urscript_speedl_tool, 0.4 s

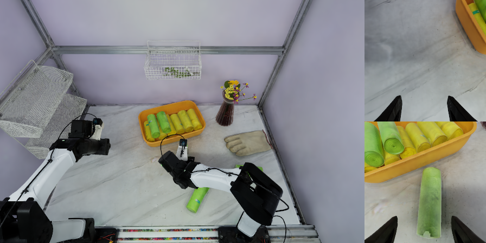R -11 792 425, -3 65 76, 99 11 -6, 71. L -360 724 451, 1 84 55, 100 2 -6, 58. Camera 883, 0 77 63, 100 0 0

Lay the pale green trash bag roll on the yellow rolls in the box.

speedl(in_tool([0.004, -0.004, -0.002, 0.01, 0.02, 0.01]), a=5) # right
rq_move(61) # right
speedl(in_tool([0.000, 0.000, 0.000, 0.00, -0.01, 0.00]), a=5) # left
rq_move(98) # left
